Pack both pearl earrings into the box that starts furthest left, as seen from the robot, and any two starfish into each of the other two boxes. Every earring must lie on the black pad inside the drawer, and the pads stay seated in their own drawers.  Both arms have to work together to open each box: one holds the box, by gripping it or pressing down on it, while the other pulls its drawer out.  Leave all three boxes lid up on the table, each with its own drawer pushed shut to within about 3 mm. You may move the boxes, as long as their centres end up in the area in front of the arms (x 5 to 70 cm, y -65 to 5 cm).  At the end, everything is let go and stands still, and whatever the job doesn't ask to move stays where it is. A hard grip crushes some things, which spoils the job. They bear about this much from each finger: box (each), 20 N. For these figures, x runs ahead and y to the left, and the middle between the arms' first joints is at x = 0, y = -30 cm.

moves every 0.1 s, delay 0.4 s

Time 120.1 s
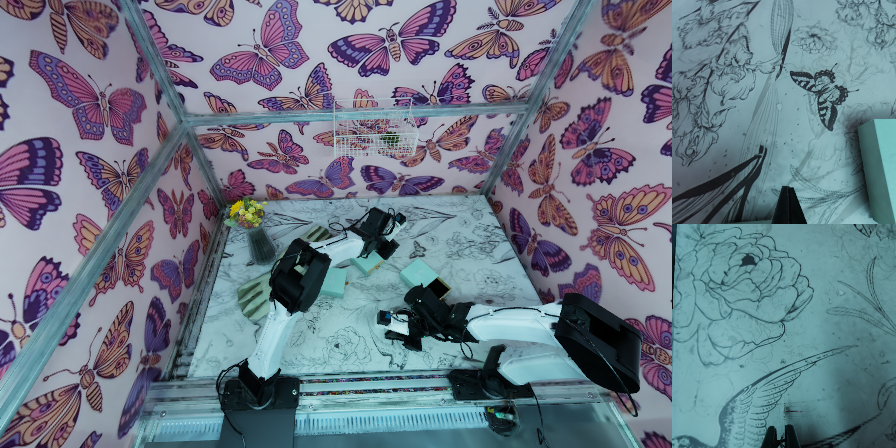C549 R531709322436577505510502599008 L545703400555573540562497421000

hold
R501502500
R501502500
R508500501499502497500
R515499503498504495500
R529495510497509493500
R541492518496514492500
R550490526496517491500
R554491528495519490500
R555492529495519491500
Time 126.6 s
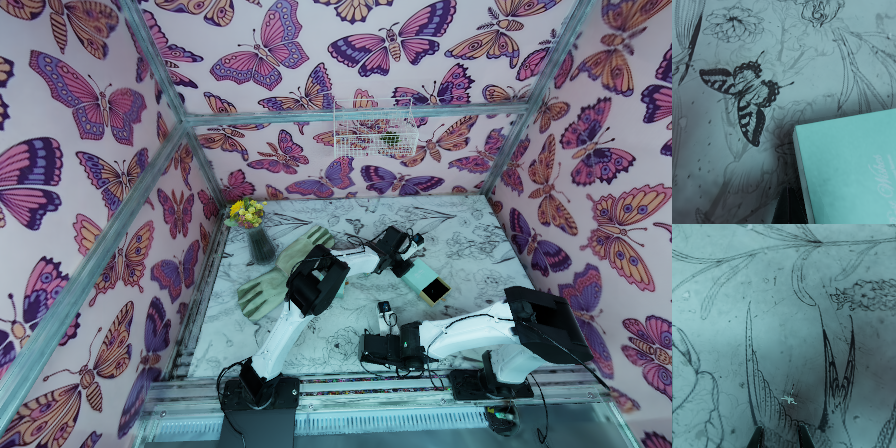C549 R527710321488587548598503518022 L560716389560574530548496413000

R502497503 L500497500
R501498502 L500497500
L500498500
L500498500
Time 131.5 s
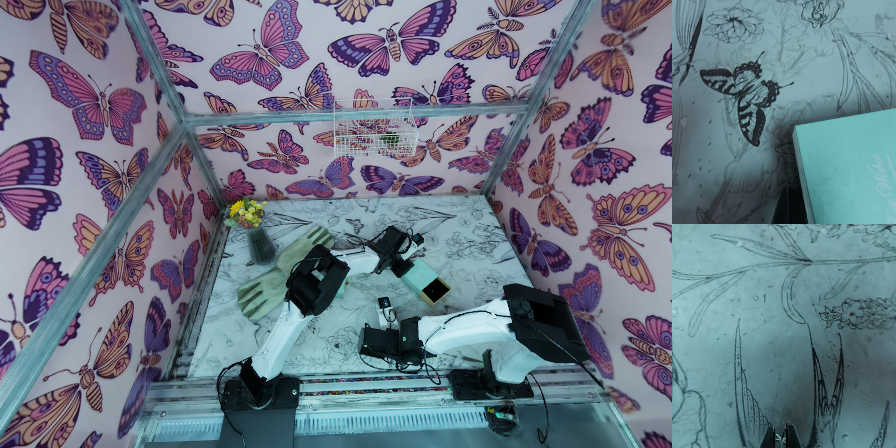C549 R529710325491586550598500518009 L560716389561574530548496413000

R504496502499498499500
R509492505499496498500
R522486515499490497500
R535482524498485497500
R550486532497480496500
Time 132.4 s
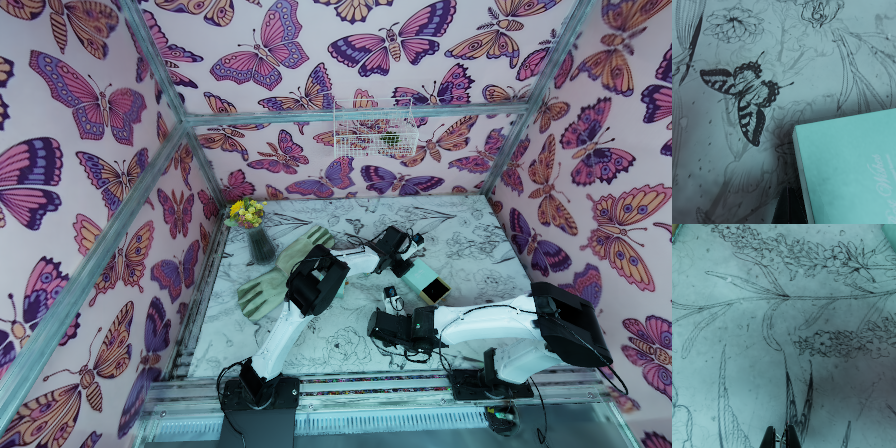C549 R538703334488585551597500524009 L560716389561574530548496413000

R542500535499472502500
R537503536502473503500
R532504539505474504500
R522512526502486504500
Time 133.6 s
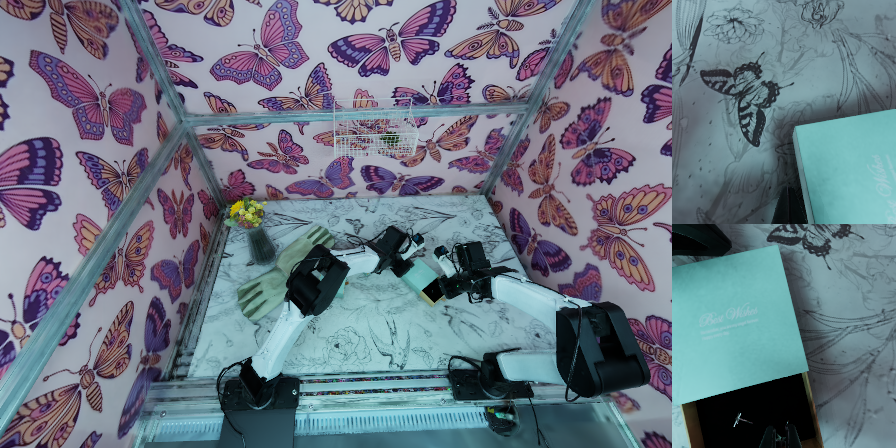C549 R579704363482588545591497541009 L560715389561574530548496413000

R496503498499499503500
R498503497
R499503497
R500502498
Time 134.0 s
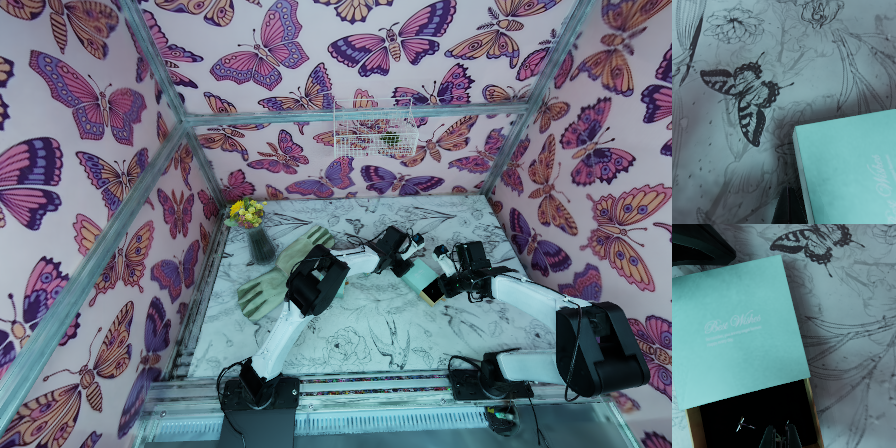C549 R578703364479587545591500542009 L560715389561573530548496413000

R501502499
hold
hold
hold
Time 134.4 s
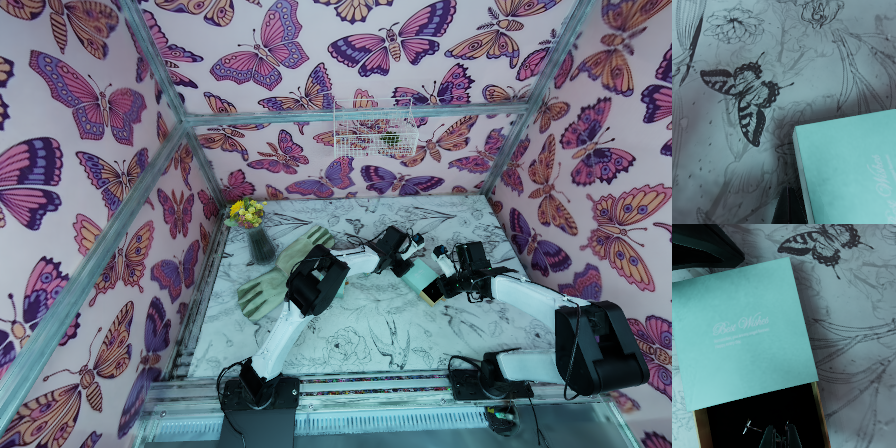C549 R578704363478587544590502543009 L560715389561573530548496413000

hold
R500502504501500500500
R499504508502500500500
R498508510503500500500
R498509511505500500500
R499511505502500500500
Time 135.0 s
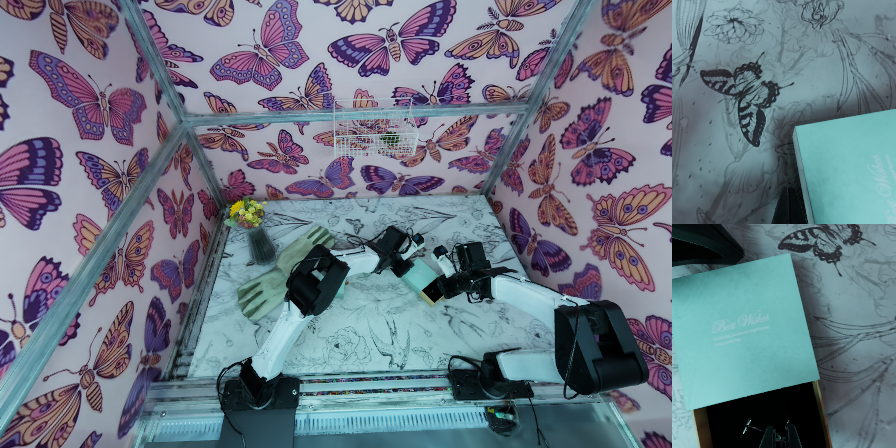C549 R578704364478587544591502542009 L560715389561573530548496413000

R500512499500500499500
R500508499
R500504499
hold
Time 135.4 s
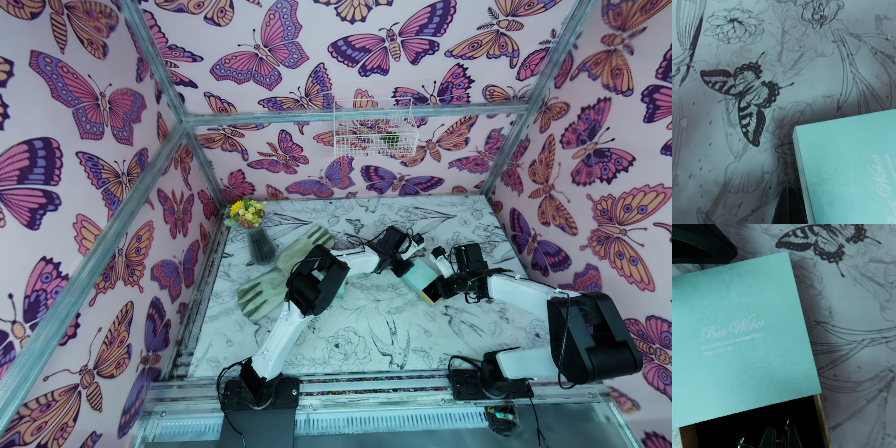C549 R577709365477587545591502542009 L560715389561573530548496413000

R500499502
R500499502500500500514
R500499501500500499514
R500499501500500499510
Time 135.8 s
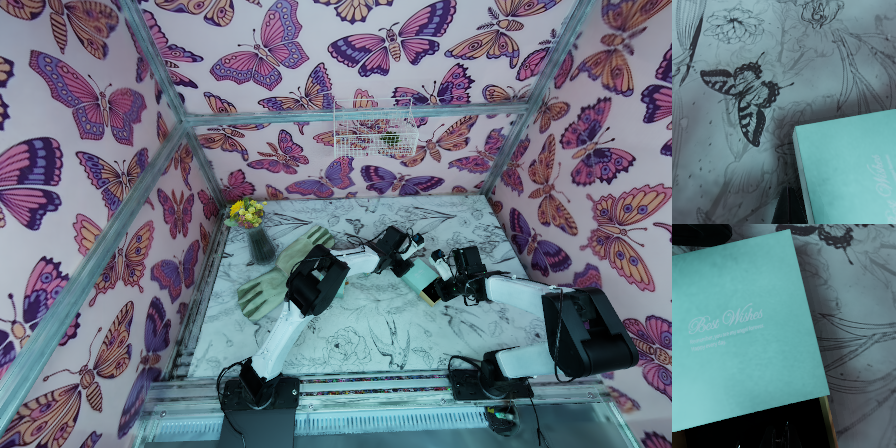C549 R577710364478587544591502542009 L560715389561573530548496413000

hold
R501499501
hold
R501494497498500500500
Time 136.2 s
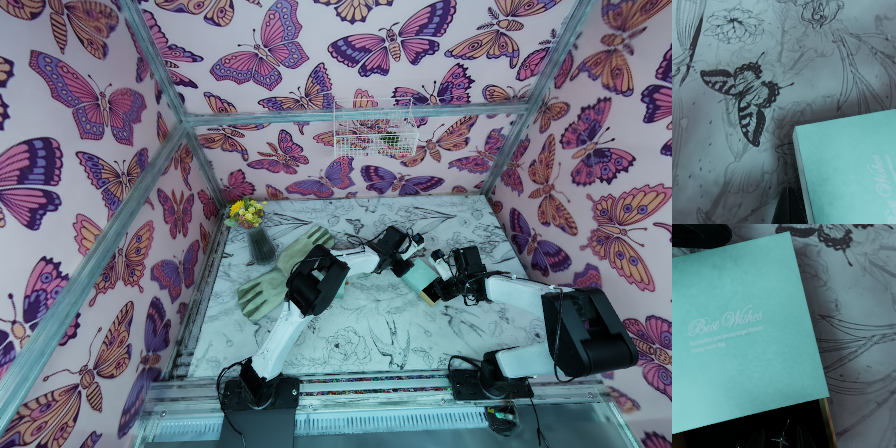C549 R578710364478587544591502542022 L560715389561573530548496413000

R501490493496500500500
R500478491496499500500
R499467491498497501500
R497465486508488505508
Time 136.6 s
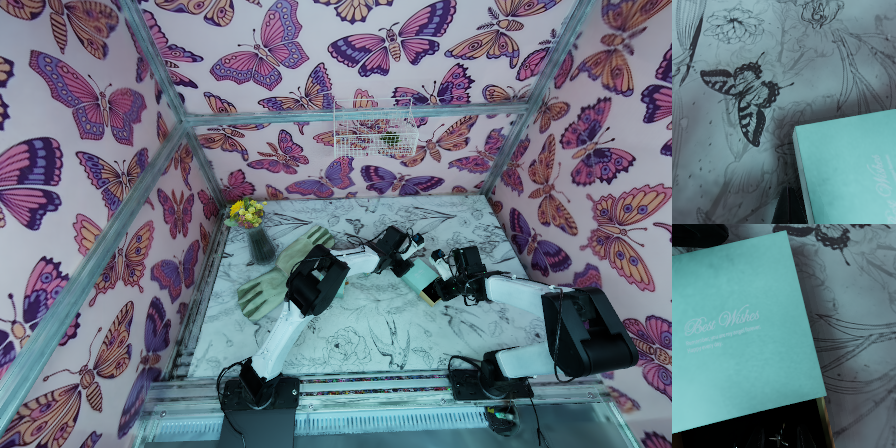C549 R578710364479588543591501542022 L560715389561573530548496413000

R496470478516479509508
R499486467521474512505
R499499462524470513500
R500512482525477508500
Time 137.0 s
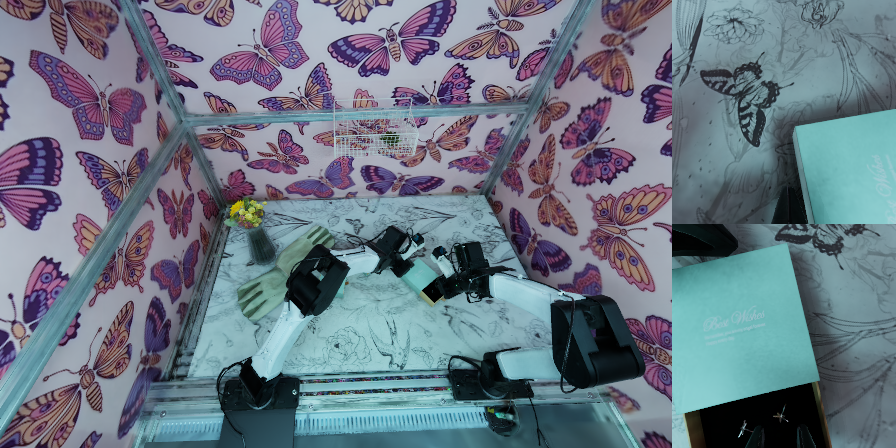C549 R578702363477586545590501544026 L560715389561573530548496413000

R501516504526483503500
R497524503513491502500
R499530494500498502500
R499518494
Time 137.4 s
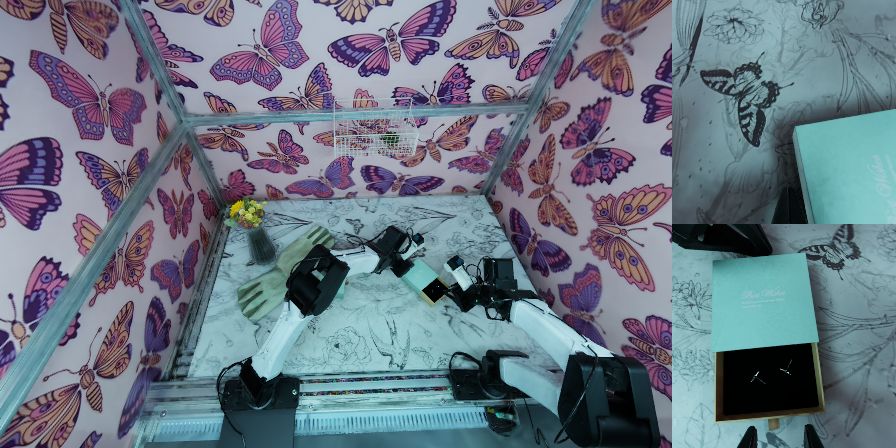C549 R584704352460572556582500558030 L560715389561573530548496413000

R499506499
R500499502
R499498501
hold
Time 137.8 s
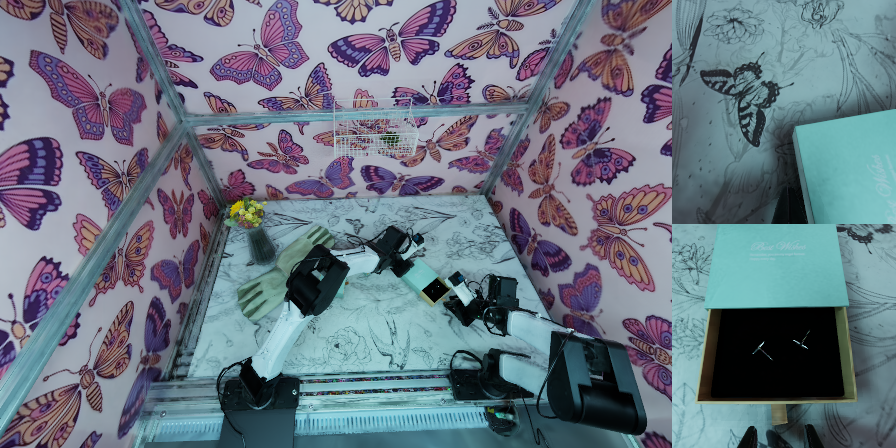C549 R583713350457572554579502561030 L560715389561573530548496413000

hold
hold
hold
hold
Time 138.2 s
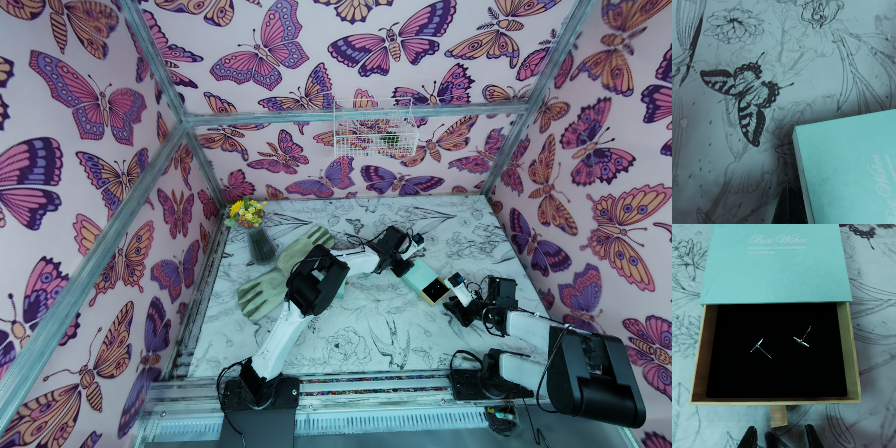C549 R583713350457572555580501561030 L560715389561573530548496413000

hold
hold
hold
hold
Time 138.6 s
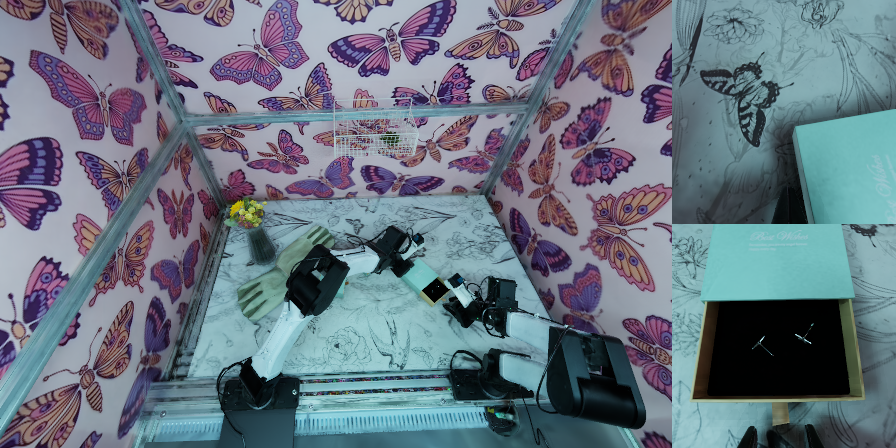C549 R583713350457571555580501561030 L560715389561573530548496413000

hold
hold
R497500504 L502500498500500500490
R495500509 L504500496
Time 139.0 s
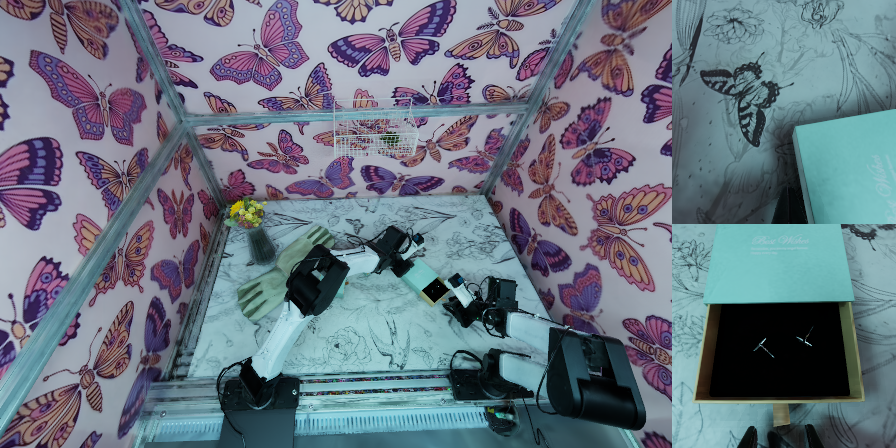C549 R583713350456571555579501561030 L560715389561573530548496413000

R495500509 L505500495
R498500507 L507500493500501500500
R502497508 L506500495
R503497507 L503499498
R503498506 L502500499
R502498506 L501502499
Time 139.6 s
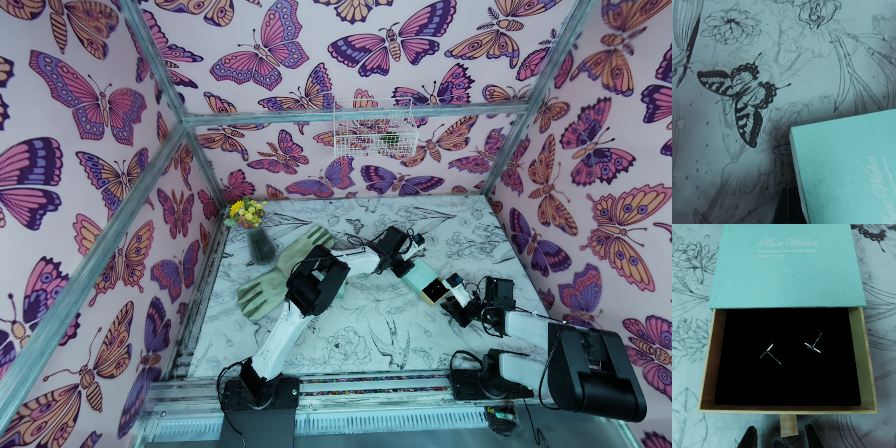C549 R581713351455571555579503562030 L561715387561573530547496412000

R500496513501503499500 L501502499
R499495518502504499500 L500502499
R492495526502505500500 L500502498
R488495533503505500500 L500502499
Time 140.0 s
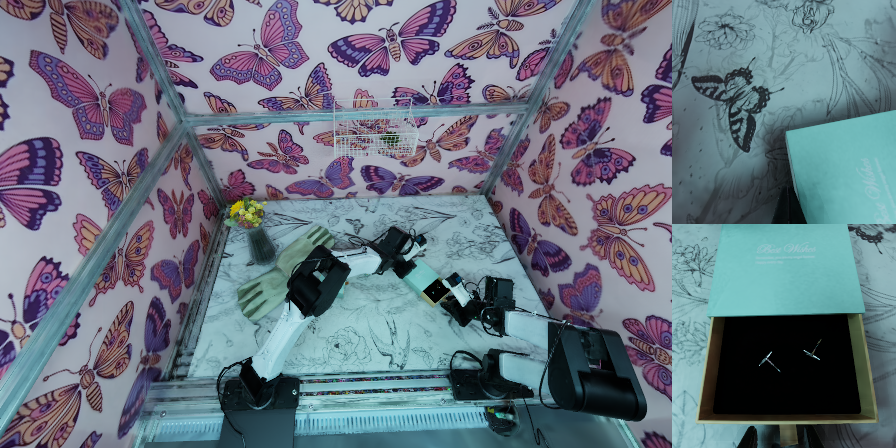C549 R582713351456571555579502561030 L562715387561573530547496412000

R484494538503505500500 L500502499
R484493540504506500500 L500502499
R486495529502503500500 L500502499
R487499517500499500500 L500502499
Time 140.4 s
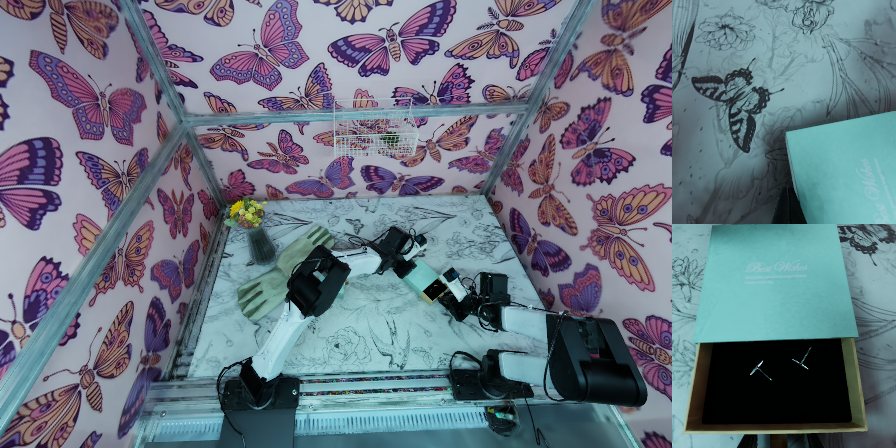C549 R578713356456571555580502560030 L562715387561573530547496412000

R493500508 L500502499
R495497507 L501502497
R499495500502498501500 L496504500498503500500
R502495493502497501500 L490506503497504501500
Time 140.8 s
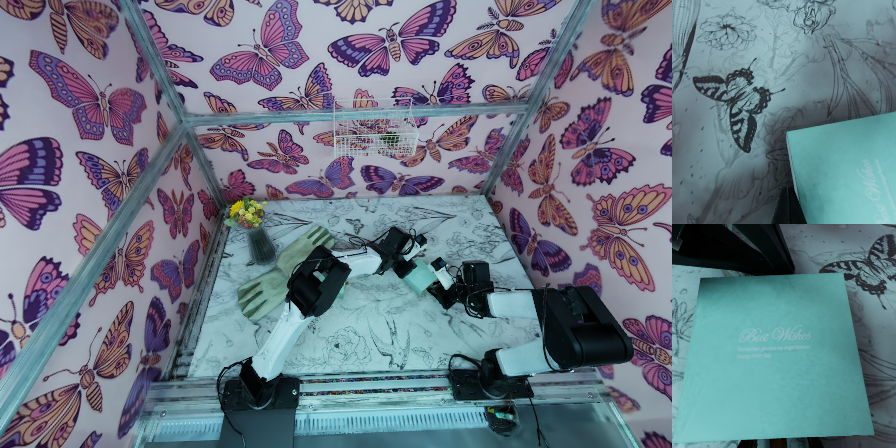C549 R573713364458572555581502559030 L561715388560573531549497413000

R505495492503498501500 L490492508498503500500
R506496490503498501500 L492477511500501499500
R505500490 L494477512
R502502491 L494480511
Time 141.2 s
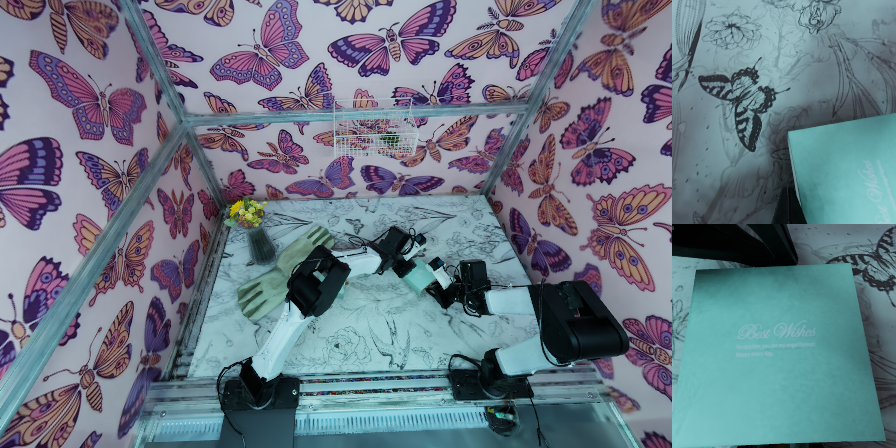C549 R573713364457572555580502560030 L561715388561574530548496412000

R500502493 L494486509
R500502493 L494490509
R500502493 L494491509
R500502493 L495490509
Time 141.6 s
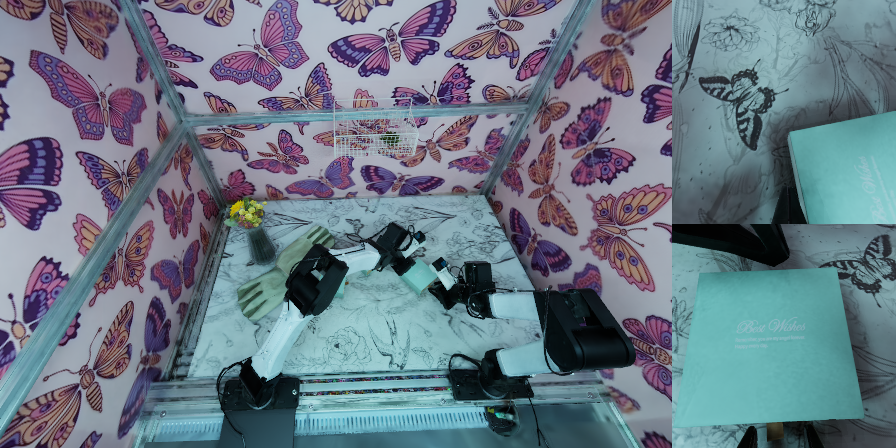C549 R574712364457571556580501559030 L560712388562574528547494412000

R500502494 L496490509
R500502496 L498491507
R500502497 L500494503
R500502498
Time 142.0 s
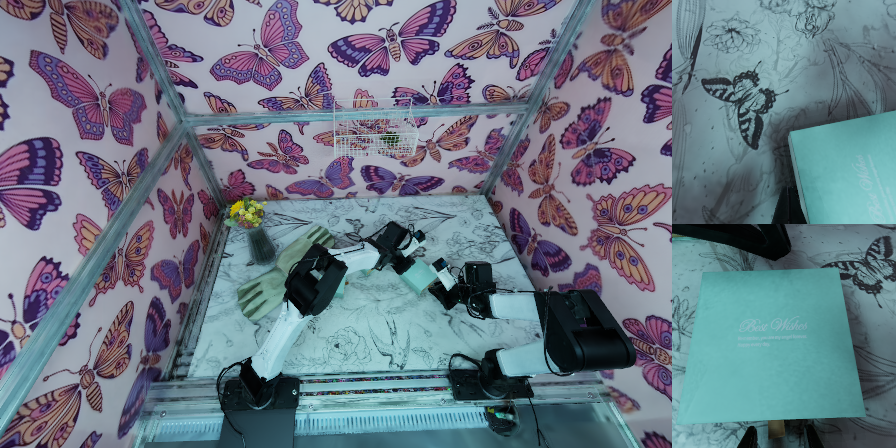C549 R574712363457570556580501560030 L560712389561574528547495412000

hold
L500502499
L500502500
L500502499
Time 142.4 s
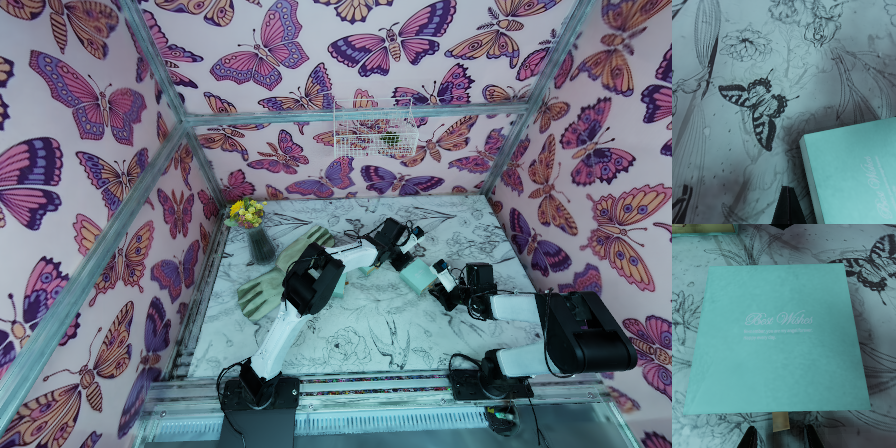C549 R574712362456571555579502561030 L559709391562573530547496412000

L500502500
L500502499
L500502499
L500502500
L500502500
R503500491496502500500 L495495498500498501526
R505499482493504500500 L490488495499497501526
R511489465489507499540 L473476486500491500540
R515481451487511499540 L457468479501486499540
R518477440484513499540 L458473475500488499540
R519482432479514500526 L470478481500493499540
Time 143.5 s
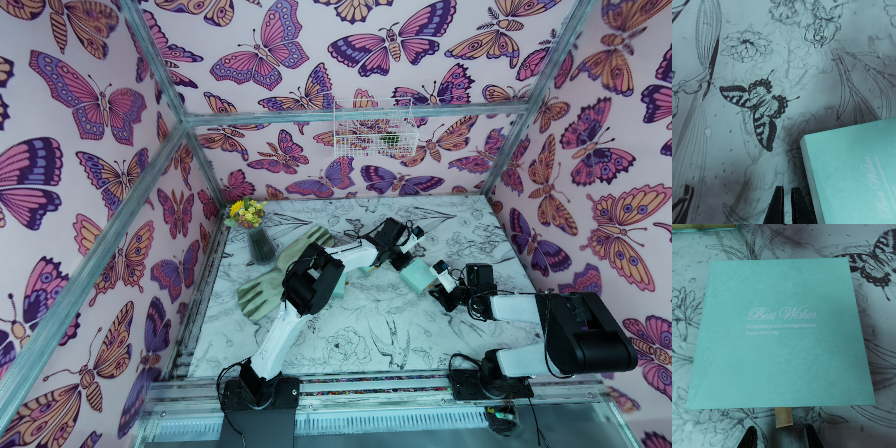C549 R575712360456572554579503561030 L558708391561573531548497412025

R516480459489511500517 L486492491500496499526
R512469492503508499500 L492506495498498501511
R506475506506504499500 L495512498498498501500
R505484508505503499500 L497510499498498501500
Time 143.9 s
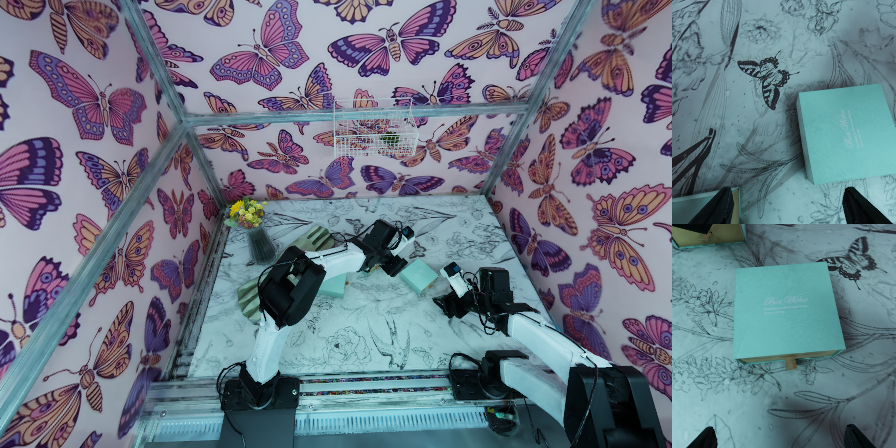C549 R579700349461572558585503553091 L546697382559572536555497416083

R504491505502503499500 L497510499498498501500
R504492504 L497509499
R503492505 L498509499
R503491505 L499507499
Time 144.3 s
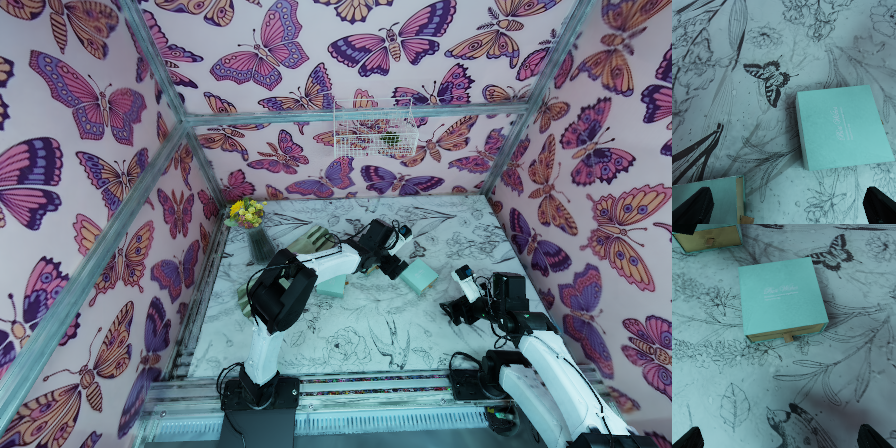C549 R581694346464571561587502549094 L545696381559572537555497417093

R502492505 L500504500
R502494503 L500503501
R501498501 L500504500
L500504500
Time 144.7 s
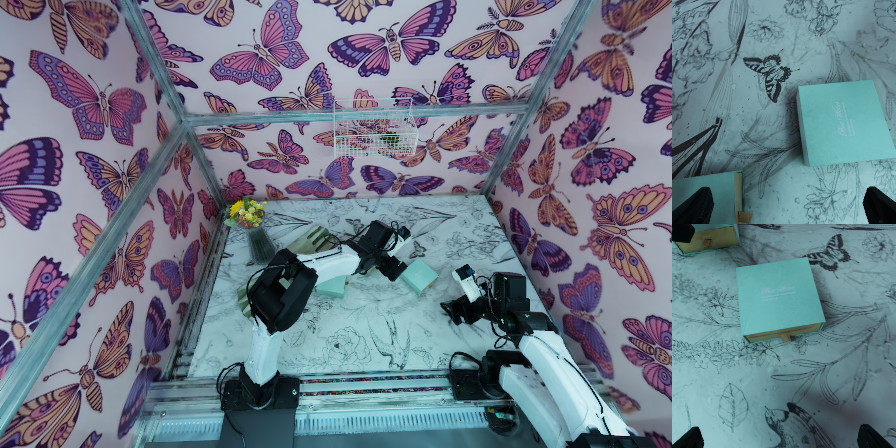C549 R582694346465571561588502548094 L544697381558573537557497418093

L500504499
L500504500
L500504500
L500503500
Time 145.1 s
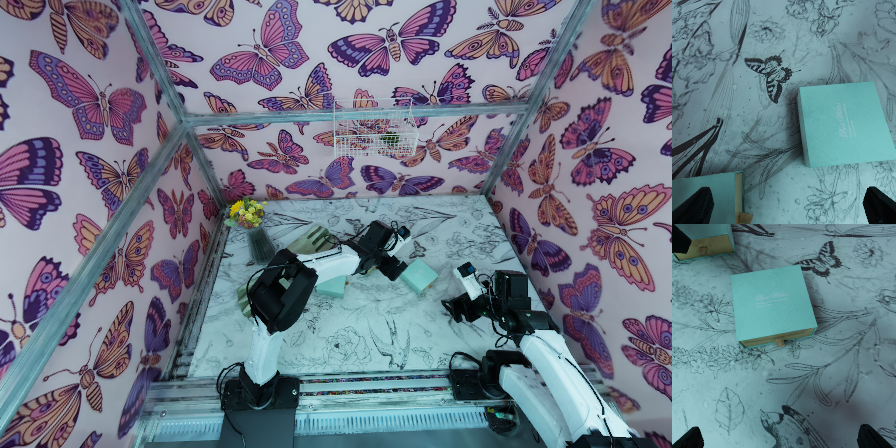C549 R582693347467571562589501546094 L545697381558572537557497418093

L500503500
L500503499
hold
hold
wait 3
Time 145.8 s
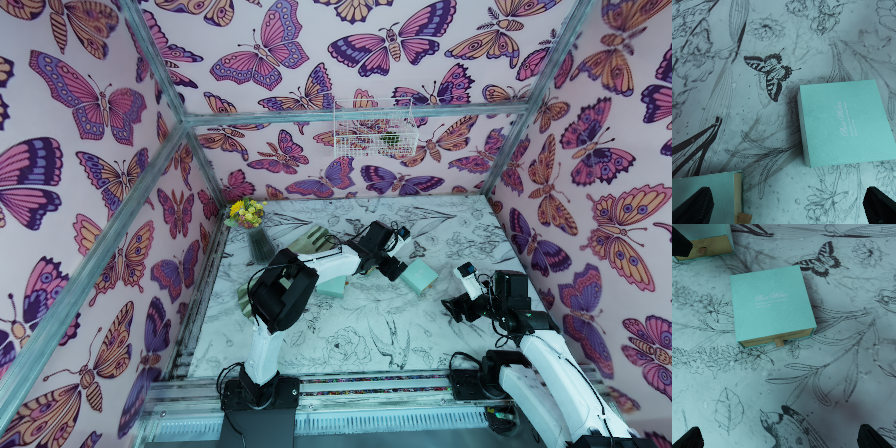C549 R582692347467571563589501546094 L545698381558573537557497418093

hold
hold
hold
hold
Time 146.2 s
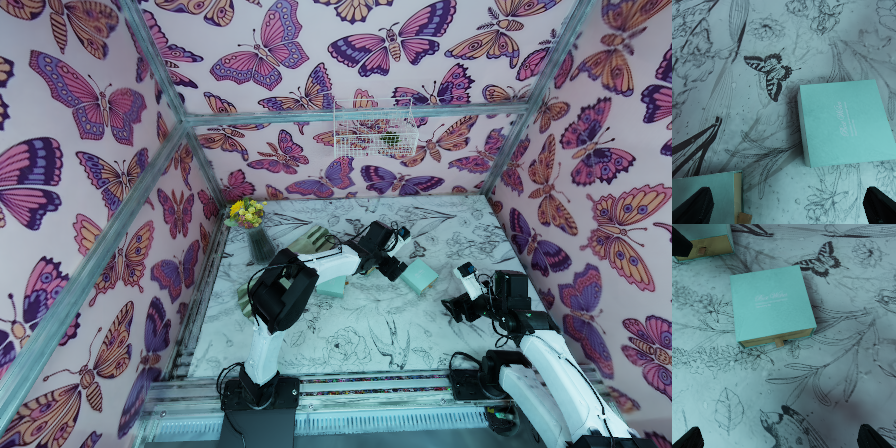C549 R582692347467571563589501546094 L544698381558573537557497418093

hold
hold
hold
hold
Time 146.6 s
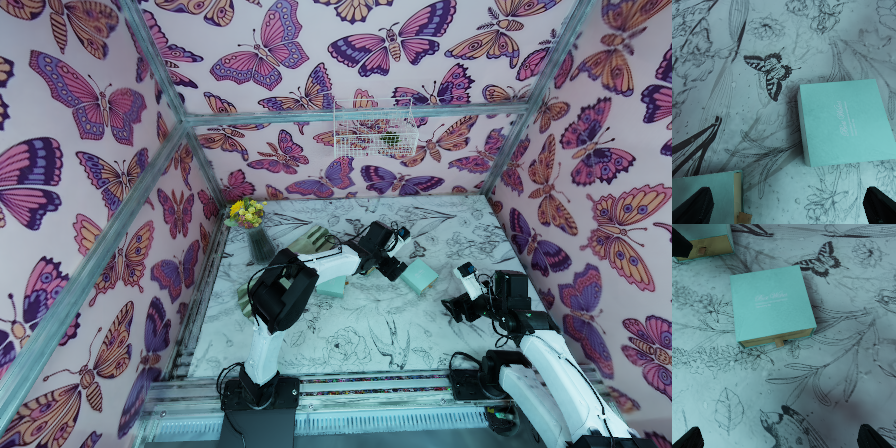C549 R582692347467571563589501546094 L544698381558573537557497418093

done
